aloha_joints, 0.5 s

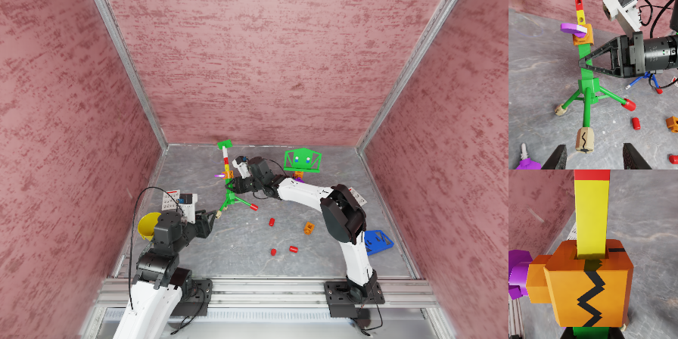R joints 44 123 91 0 -26 31, 371 163 147, 23 83 -50, 58 -53 -62, 20. L joints -10 20 25 -31 16 -18, 213 221 204, 81 -42 -41, -27 -88 39, 46. Camera -120 75 863, 63 -2 -78, 0 -100 3
[-0.179, 0.347, 0.441, -0.537, 0.284, -0.306, 0.50, 0.773, 2.150, 1.585, -0.004, -0.455, 0.535, 0.22]

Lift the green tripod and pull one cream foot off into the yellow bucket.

[-0.179, 0.347, 0.441, -0.537, 0.284, -0.306, 0.51, 0.771, 2.122, 1.614, 0.071, -0.482, 0.537, 0.01]
